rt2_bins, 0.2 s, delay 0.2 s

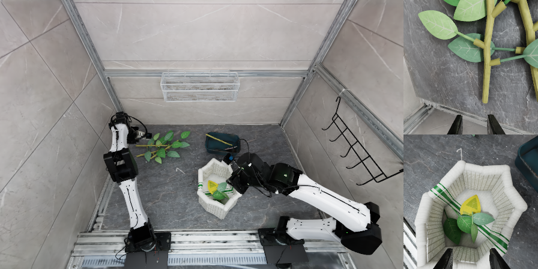R 184 -69 250, 41 43 -80, 72 -69 -1, 37. L 543 447 98, 38 -7 -92, -92 7 -38, 25. Camera -127 77 902, 65 -3 -76, -4 -100 1

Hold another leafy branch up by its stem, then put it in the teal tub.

0 128 128 128 128 128 128 152 128 130 126 128 129 128 184
